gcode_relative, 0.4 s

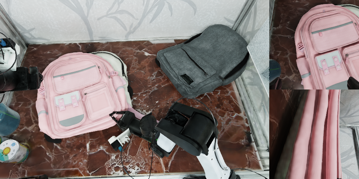R 271 63 64, 51 85 -15, 8 12 99, 45. L 329 325 284, 56 2 -83, 4 -100 0, 89. Camera -7 -26 789, 48 0 -87, -4 -100 -2

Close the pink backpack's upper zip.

T1 G91 G1 X0.2 Y0.4 Z2.8 A0.3 B0.0 C-0.2 S0.6
T2 G91 G1 X0.0 Y0.0 Z0.0 A0.0 B0.0 C0.0 S89.0
